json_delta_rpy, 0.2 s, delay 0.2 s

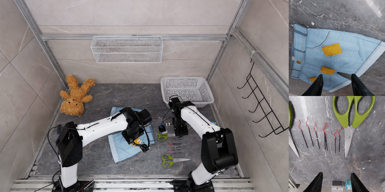R 269 -262 98, 1 -16 -99, 100 7 0, 49. L 231 7 108, 10 4 -99, -61 79 -3, 49. Camera -120 -49 883, 65 -1 -76, -1 -100 1

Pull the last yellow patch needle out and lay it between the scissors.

{"right": {"position": {"x": 0.1, "y": -0.1, "z": -0.3}, "grip": 0.54}, "left": {"position": {"x": 0.0, "y": 1.1, "z": -0.8}, "rotation": {"roll": 0.2, "pitch": 0.2, "yaw": 0.0}, "grip": 0.54}}
